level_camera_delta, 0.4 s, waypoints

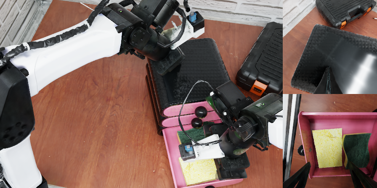R 189 688 246, -17 99 0, -16 -3 99, 84. L 95 566 458, 56 79 26, 43 -1 -90, 0. Camera 766, 1 84 54, 100 -1 0

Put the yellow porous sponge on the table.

R505529501501494500501 L496511498498499504500
